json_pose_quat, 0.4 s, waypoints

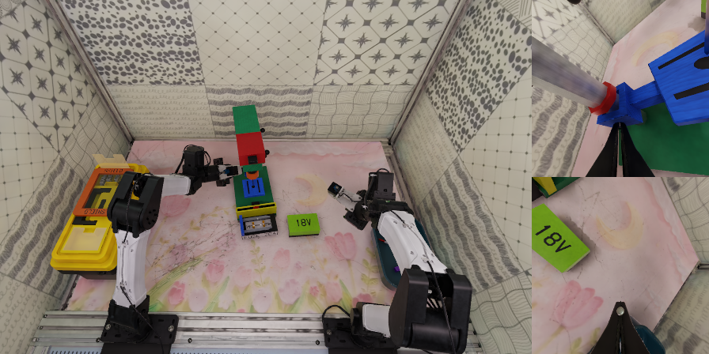R 330 -305 127, 53 13 -84, 72 -59 37, 2. L 519 64 80, 42 -85 -32, -76 -14 -64, 5. Camera -120 -50 883, 60 2 -80, 2 -100 0
{"right": {"position": [0.330, -0.305, 0.127], "rotation": [0.070, 0.847, 0.448, 0.278], "gripper": 0.002}, "left": {"position": [0.519, 0.064, 0.080], "rotation": [0.105, 0.489, -0.649, 0.573], "gripper": 0.005}}

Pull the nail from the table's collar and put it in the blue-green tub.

{"right": {"position": [0.295, -0.450, 0.105], "rotation": [0.177, 0.809, 0.546, 0.123], "gripper": 0.000}, "left": {"gripper": 0.000}}
